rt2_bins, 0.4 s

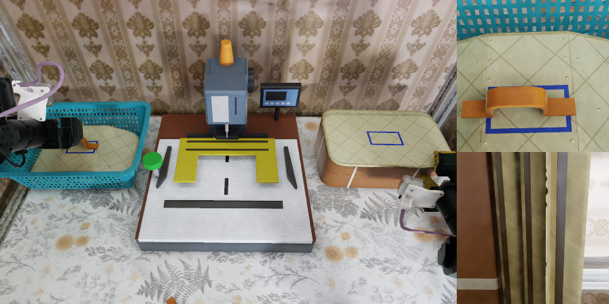R 484 -438 114, 100 3 -4, 4 0 100, 71. L 523 403 188, 76 1 -65, 1 -100 0, 77. Camera 8 -4 704, 66 3 -75, 2 -100 -2

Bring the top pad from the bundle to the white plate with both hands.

0 128 128 128 129 128 128 82 128 128 129 128 127 128 42
